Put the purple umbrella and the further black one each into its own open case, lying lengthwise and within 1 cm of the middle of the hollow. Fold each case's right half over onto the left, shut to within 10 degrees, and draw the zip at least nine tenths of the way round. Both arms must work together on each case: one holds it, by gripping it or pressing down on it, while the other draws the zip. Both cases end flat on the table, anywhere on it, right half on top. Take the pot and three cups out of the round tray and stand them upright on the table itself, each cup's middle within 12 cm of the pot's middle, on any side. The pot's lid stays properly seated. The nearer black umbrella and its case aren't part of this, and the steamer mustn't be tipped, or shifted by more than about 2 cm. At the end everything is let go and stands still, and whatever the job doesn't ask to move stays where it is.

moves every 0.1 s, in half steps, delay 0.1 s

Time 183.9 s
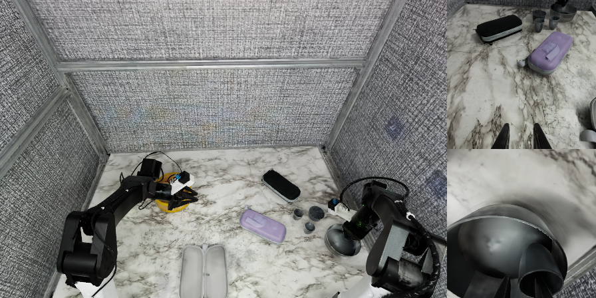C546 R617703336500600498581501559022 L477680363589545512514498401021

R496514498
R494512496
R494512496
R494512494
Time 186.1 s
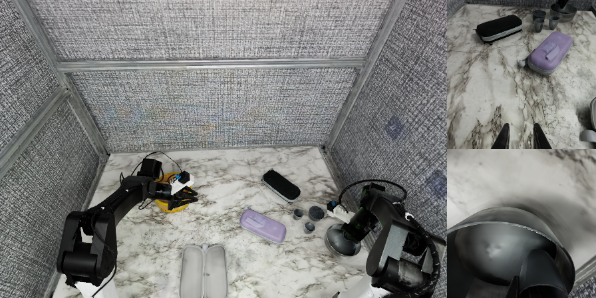C546 R616705335499600499581501558006 L477680363589545512514498401021

R504410504
R506400508
R502408504
R496438510
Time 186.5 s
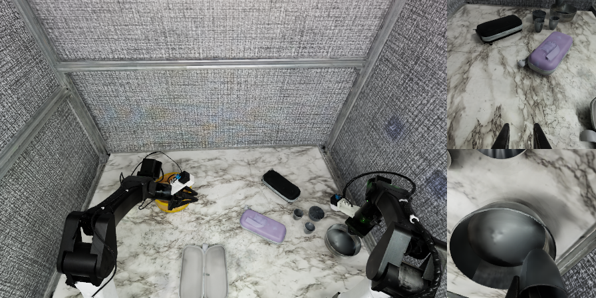C546 R617695337500600501581500558006 L477680363589545512514498401021

R491460522
R488478549
R482494573494500500495
R486502575
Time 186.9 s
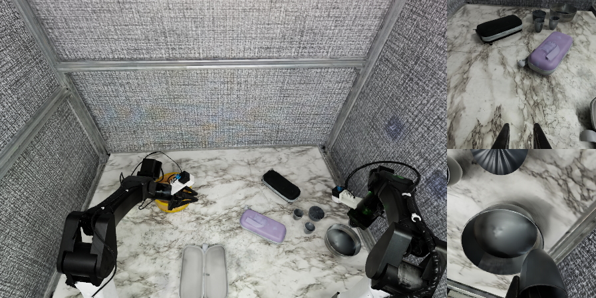C546 R616688342500600501581499558006 L477680363589545512514498401021

R488504578
R488500578
R491498568
R491514556
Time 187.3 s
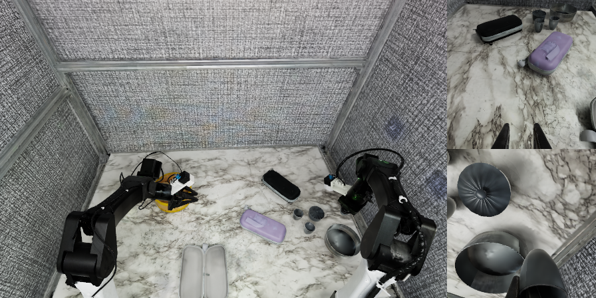C546 R613689355499600501581500559006 L477680363589545512514498401021

R494526544
R496546534
R499556528
R501550522
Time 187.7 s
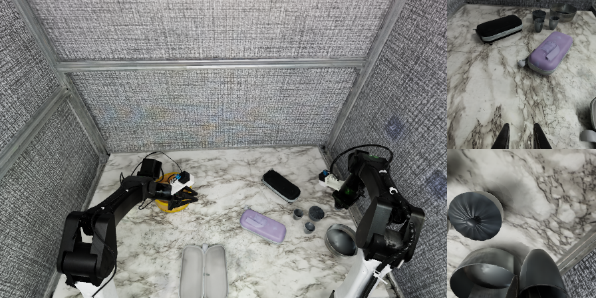C546 R612693360499600499581502558006 L477680363589545512514498401021

R503550514
R503546514
R503544514
R503538512
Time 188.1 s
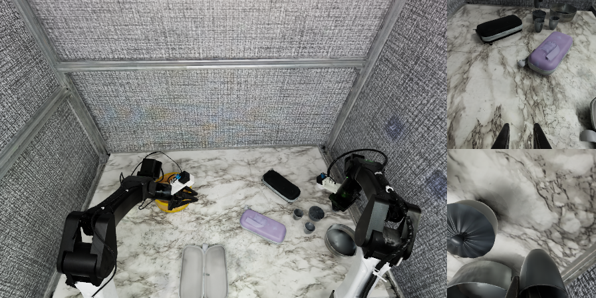C546 R612699361499600499582501557006 L477680363589545512514498401021

R503534512
R502528510
R502528510
R500530508
